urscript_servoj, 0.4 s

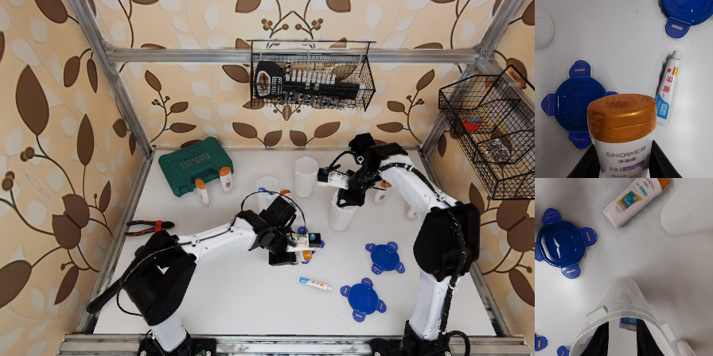R joints 14 114 103 -68 -15 -57, 398 -157 131, 9 31 -95, 95 -30 0, 25. L joints -45 98 64 -32 19 44, 242 -7 79, 5 -51 -86, -100 3 -7, 41. Camera -119 61 887, 63 1 -78, 0 -100 -1
servoj([0.2435, 1.9955, 1.7906, -1.1892, -0.2680, -0.9956]) # right
rq_move(187) # right
servoj([-0.7854, 1.7152, 1.1229, -0.5534, 0.3357, 0.7692]) # left
rq_move(145) # left

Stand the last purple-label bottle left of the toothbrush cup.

servoj([0.2413, 2.0028, 1.9141, -1.3091, -0.2503, -0.9914]) # right
servoj([-0.5352, 1.4839, 0.7938, -0.0480, 0.6335, 0.7484]) # left
rq_move(157) # left
